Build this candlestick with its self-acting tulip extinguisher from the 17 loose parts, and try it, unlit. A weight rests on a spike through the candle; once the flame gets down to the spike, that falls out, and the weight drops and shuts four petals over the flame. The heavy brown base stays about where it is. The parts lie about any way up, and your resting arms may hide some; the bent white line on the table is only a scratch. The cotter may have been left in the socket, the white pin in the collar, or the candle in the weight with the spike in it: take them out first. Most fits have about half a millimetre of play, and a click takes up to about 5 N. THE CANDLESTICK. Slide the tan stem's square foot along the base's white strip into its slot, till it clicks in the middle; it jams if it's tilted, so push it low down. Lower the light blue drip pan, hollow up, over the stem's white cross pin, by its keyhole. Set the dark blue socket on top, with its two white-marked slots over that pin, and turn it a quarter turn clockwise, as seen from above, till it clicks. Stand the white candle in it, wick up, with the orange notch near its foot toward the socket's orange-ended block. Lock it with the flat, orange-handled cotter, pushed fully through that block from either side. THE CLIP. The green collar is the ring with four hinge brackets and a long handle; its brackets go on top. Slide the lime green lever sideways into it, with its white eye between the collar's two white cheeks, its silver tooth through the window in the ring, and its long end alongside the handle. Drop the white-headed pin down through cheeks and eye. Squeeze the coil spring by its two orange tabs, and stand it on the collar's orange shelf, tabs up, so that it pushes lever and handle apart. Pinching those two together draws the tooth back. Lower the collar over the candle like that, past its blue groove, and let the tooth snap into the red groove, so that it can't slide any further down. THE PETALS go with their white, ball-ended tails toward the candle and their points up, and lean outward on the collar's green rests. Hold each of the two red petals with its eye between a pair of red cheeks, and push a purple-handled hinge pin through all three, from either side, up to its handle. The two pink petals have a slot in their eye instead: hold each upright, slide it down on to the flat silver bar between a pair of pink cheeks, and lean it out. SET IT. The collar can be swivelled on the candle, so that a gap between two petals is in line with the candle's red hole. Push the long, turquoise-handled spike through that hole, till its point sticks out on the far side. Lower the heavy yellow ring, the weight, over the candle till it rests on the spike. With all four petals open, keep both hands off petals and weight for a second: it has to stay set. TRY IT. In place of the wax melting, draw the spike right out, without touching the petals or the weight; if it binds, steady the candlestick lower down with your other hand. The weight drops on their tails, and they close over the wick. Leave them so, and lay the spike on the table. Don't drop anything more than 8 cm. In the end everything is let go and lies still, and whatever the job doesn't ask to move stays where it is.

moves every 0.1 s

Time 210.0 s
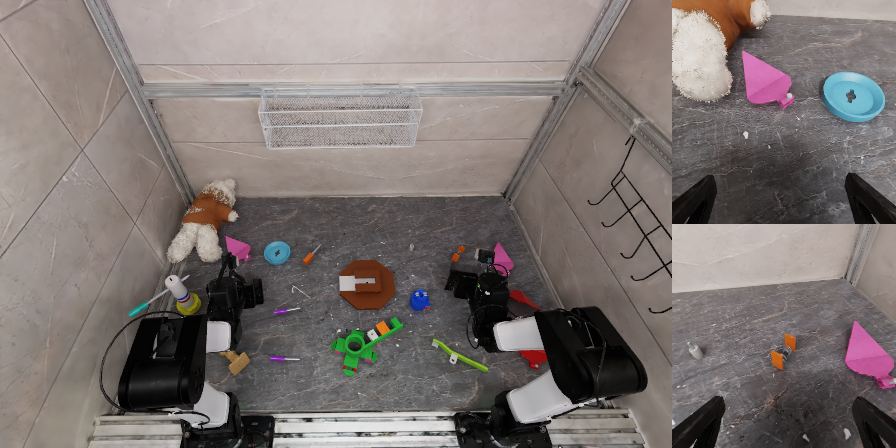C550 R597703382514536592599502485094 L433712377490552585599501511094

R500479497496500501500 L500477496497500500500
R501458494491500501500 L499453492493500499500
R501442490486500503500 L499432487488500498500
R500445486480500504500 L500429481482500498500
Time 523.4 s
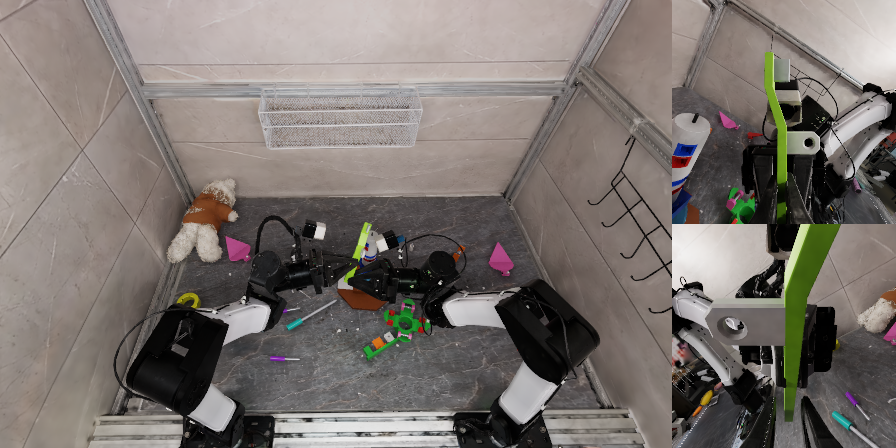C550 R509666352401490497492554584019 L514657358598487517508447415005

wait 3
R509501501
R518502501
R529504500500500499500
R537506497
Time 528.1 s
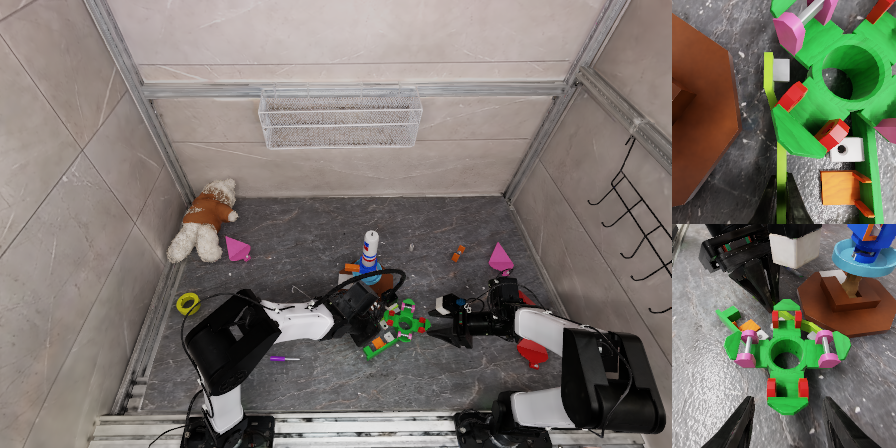C550 R562708344416550520524501597050 L528720348547584527549501413005

L495509494497498501496
L495508495497498501496
L496508494497498501496
L496508494497498501496
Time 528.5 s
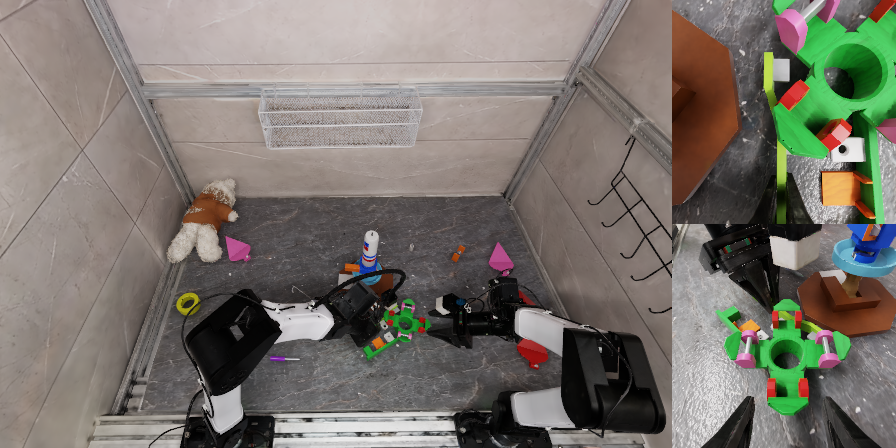C550 R562708344416550520524501597050 L527721348547584527550500413005

L496508495497499501496
L496506496
L498503498
hold
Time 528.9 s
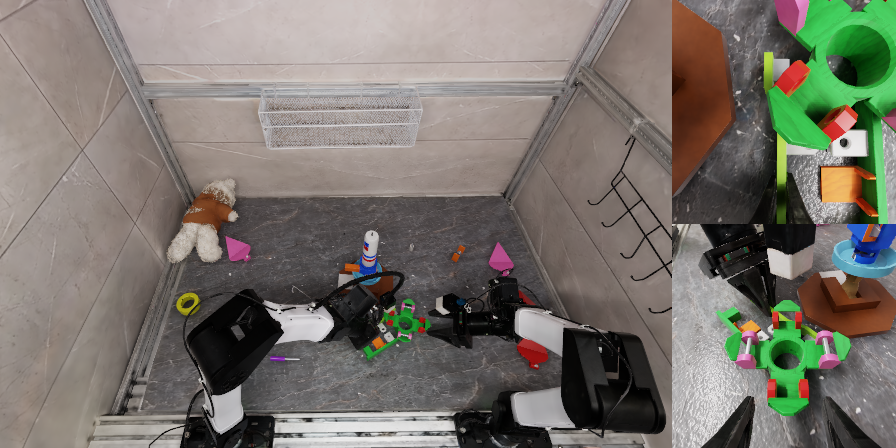C550 R562708344416550520524502597050 L526722346546585526551499414005

hold
hold
R496504502 L499500502
R492508503 L498500503500500499496
R490511504 L498500503
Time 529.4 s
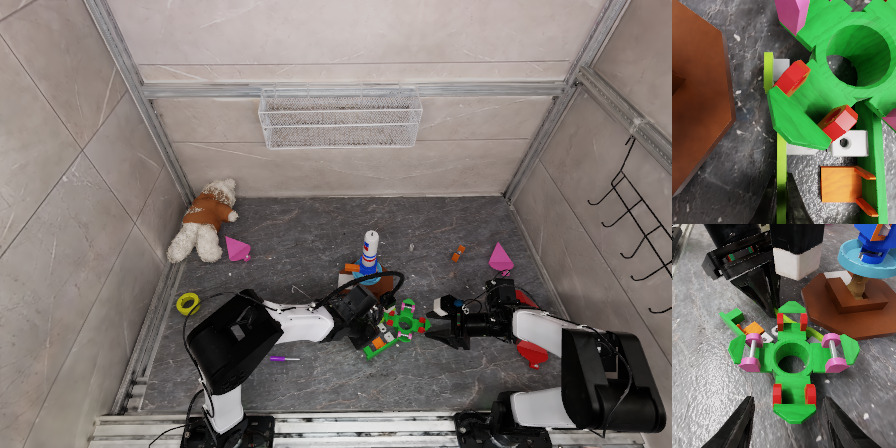C550 R560709343415550519523503597050 L526723346546585526551499414005

R495509506
R497508509
R498509509 L501499501
R496510508
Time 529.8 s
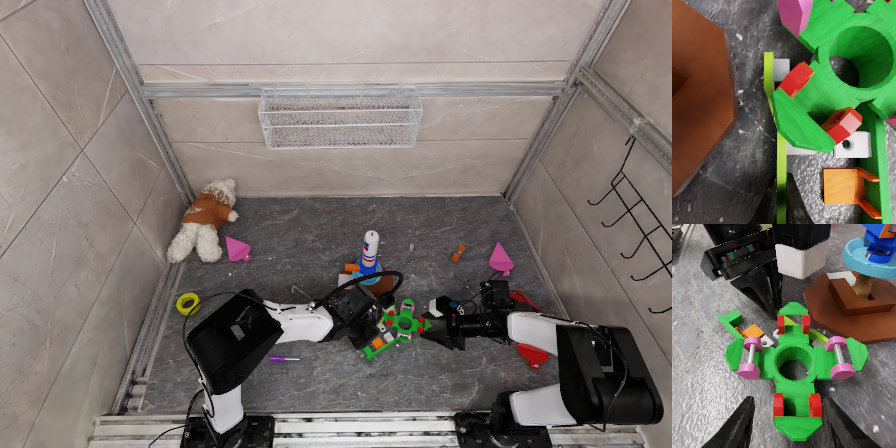C550 R558711343415549518523503597050 L526723347546585526551499414005

R497511507
R497511508502502498500
R498510509502502497500
R500508509502502497500
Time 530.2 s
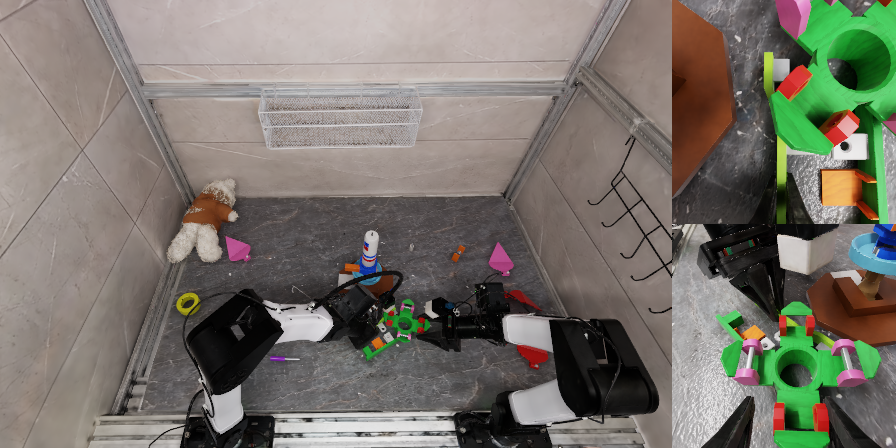C550 R555713343414548518522504597050 L526722347547585526551498414005

R502506509502502497500
R504506508502502497500
R504506507502502497500
R504505506502502497500
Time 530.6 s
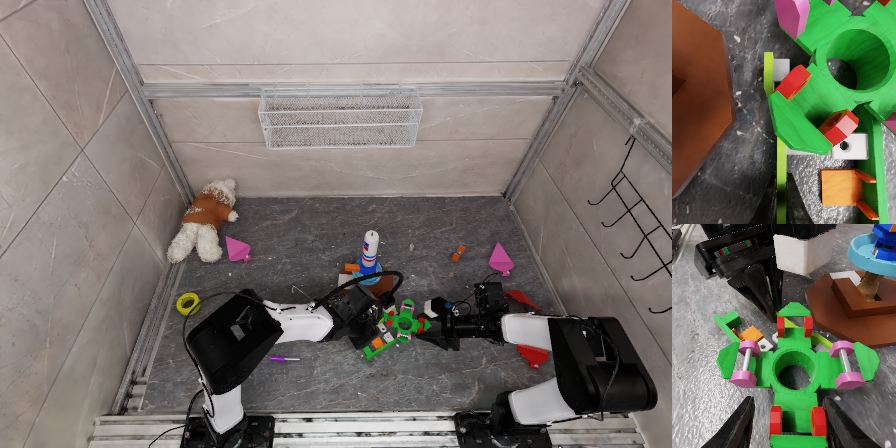C550 R555713344414548518522504597050 L526722347547585526550499414005

R504505506502502497500
R504505505501502497500
R503504503500502497500
R502503502
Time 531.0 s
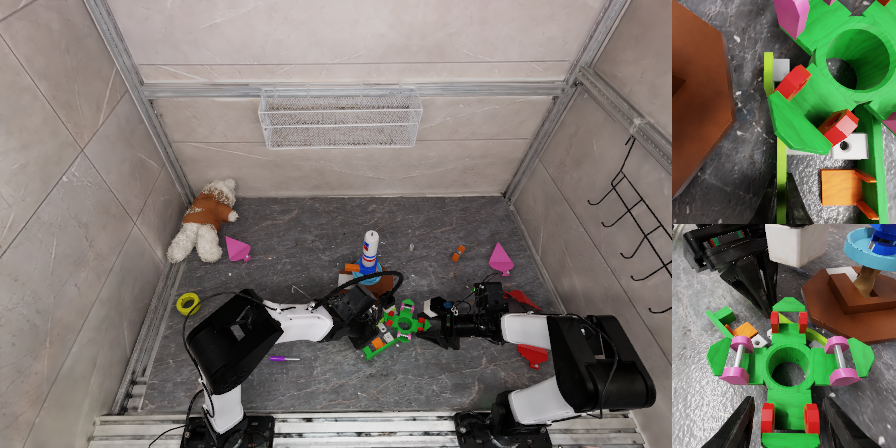C550 R556714345415550520524502597050 L526722347547585526550499414005

hold
hold
hold
hold
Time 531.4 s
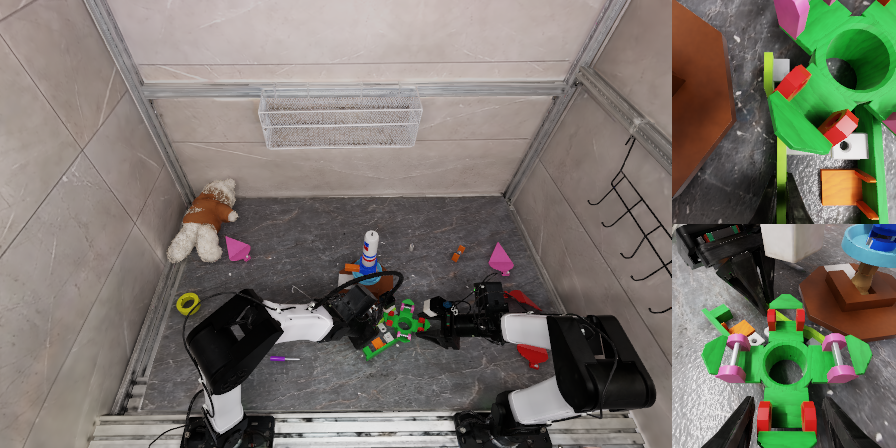C550 R556715345416550520524502597050 L526722347547585526550499414005

R500499499500500501472
R500499499500500501472
R499499499500499501484
R499499499500499500489
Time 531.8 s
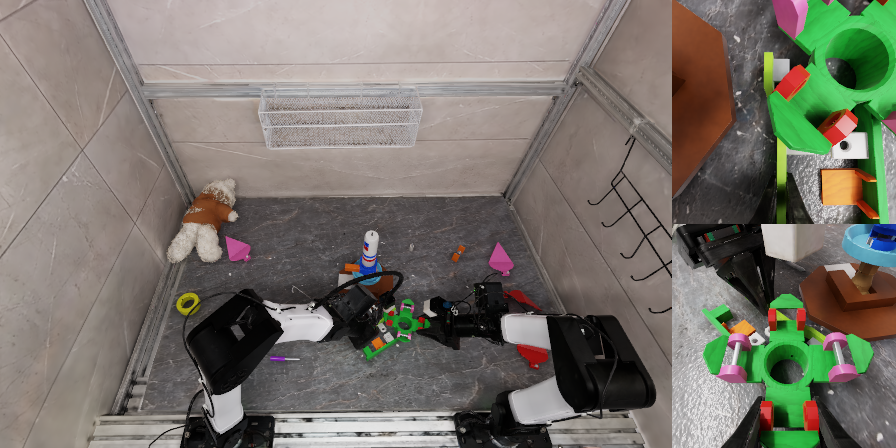C550 R556715345416550520524502597034 L526723347547585526550499414005

R499499500500499500489
R500499500500499500489
L501500497500499499496
L501500494
L502499493
L504497495
L506496493
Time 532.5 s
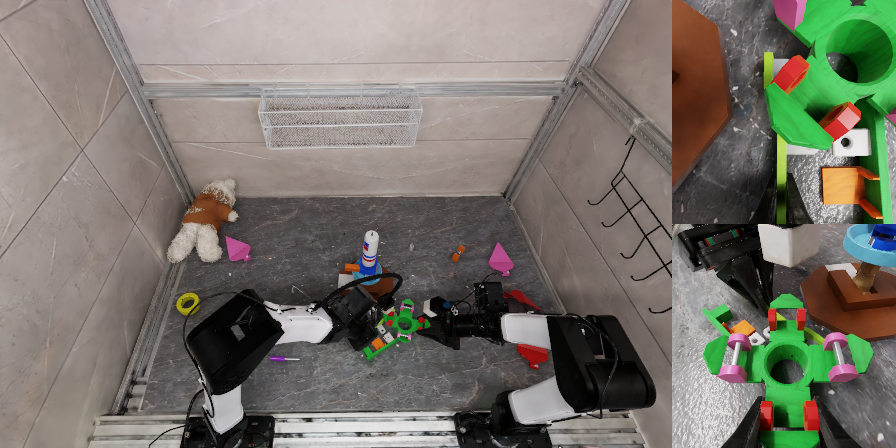C550 R556715345416551520524502597034 L526723346547585526550498414005

L505496493
L503497495
L501496497
L500497498
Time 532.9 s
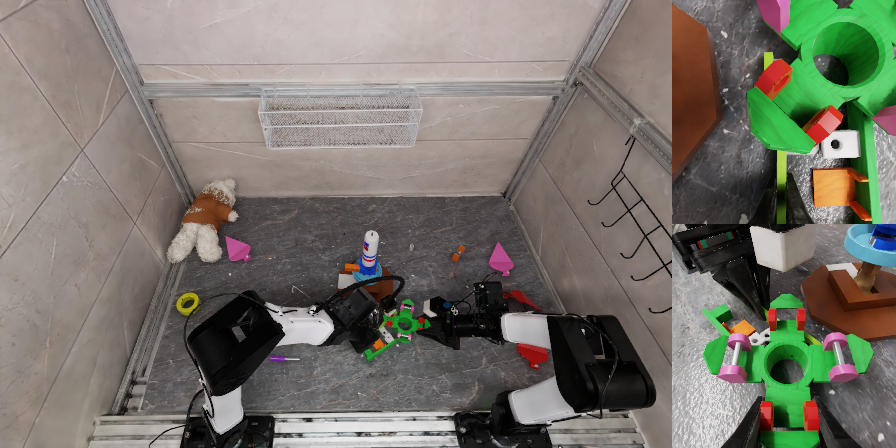C550 R556715345416551519524502597034 L527723344547585525550498413005

L500497498
L501498498
L501498497
L500499498
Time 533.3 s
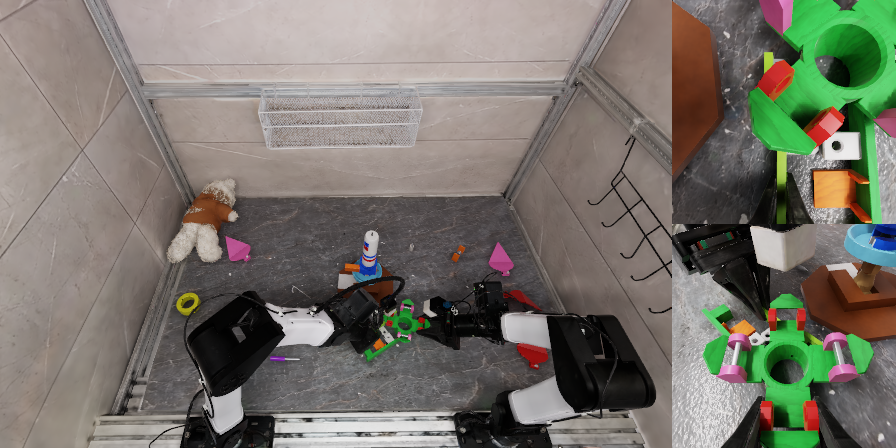C550 R556715345416551519524502597034 L527723345547584526551499414005

L500499498
L500500498
L500500498
L500501498
L500501498
L500501498
